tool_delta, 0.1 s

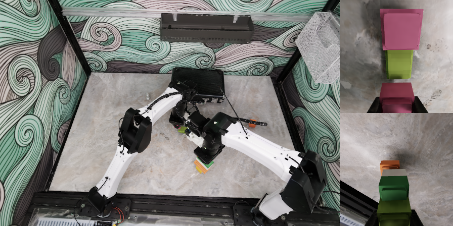R 138 741 280, 1 100 -1, 75 0 66, 31. L 32 825 484, -2 100 -2, -26 -3 -97, 31. Camera 873, -1 83 55, 100 1 0

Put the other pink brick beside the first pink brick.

R501495505500500501495 L505502506500500501494
